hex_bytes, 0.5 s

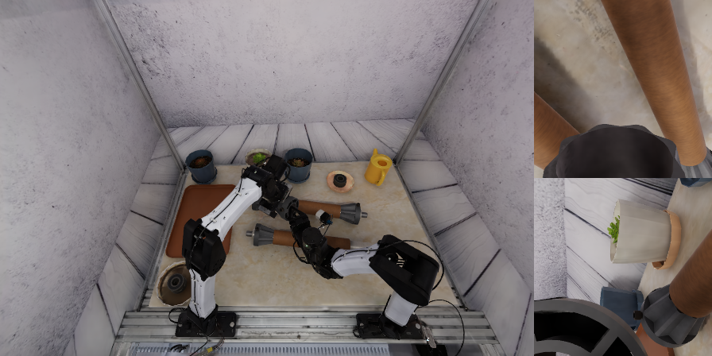R 61 763 466, -31 12 94, 17 98 -7, 44. L 15 735 495, 29 93 24, 54 -37 76, 79. Camera 924, -4 76 65, 100 5 0

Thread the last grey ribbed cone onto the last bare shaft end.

7FC7FB8048008008007EF7E7800802800800800487
